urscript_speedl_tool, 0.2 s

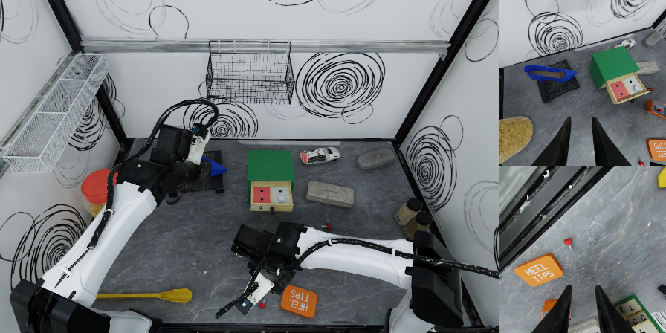R 49 756 255, -10 99 7, -78 -13 62, 34. L -120 577 473, 24 71 66, 94 0 -34, 30. Camera 861, 1 76 64, 100 -1 0

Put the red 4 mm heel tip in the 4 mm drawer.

speedl(in_tool([0.053, -0.010, 0.109, 0.23, 0.14, -0.41]), a=5) # right
rq_move(161) # right
speedl(in_tool([0.000, 0.000, 0.000, 0.00, 0.00, 0.00]), a=5) # left
rq_move(172) # left
